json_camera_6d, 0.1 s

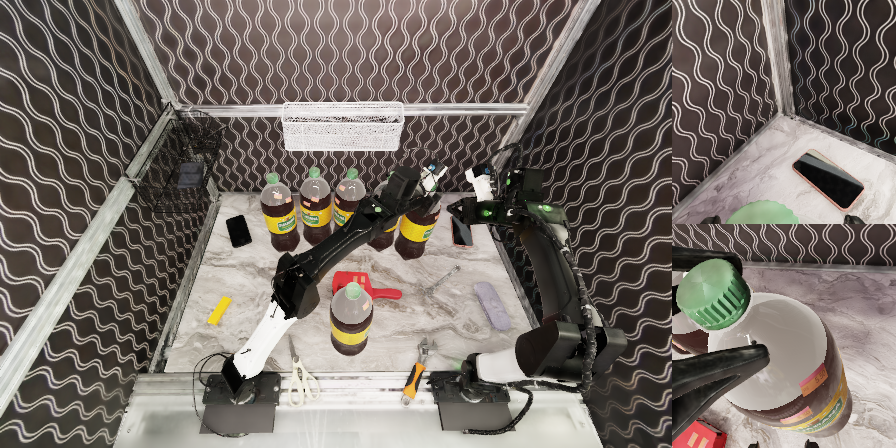R 324 -43 766, -44 -13 89, 90 -5 44, 21. L 273 -98 794, 75 -32 58, 61 67 -42, 56. Camera 884, 0 -62 -78
{"right": {"position": [0.324, -0.043, 0.766], "rotation": [0.012, -0.990, -0.142, 0.896, -0.052, 0.442], "gripper": 0.021}, "left": {"position": [0.273, -0.098, 0.794], "rotation": [0.260, -0.666, -0.699, 0.611, 0.674, -0.415], "gripper": 0.056}}

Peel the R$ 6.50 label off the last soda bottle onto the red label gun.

{"right": {"position": [0.320, -0.048, 0.749], "rotation": [0.003, -0.983, -0.185, 0.883, -0.084, 0.462], "gripper": 0.016}, "left": {"position": [0.273, -0.104, 0.791], "rotation": [0.237, -0.661, -0.712, 0.620, 0.667, -0.413], "gripper": 0.056}}
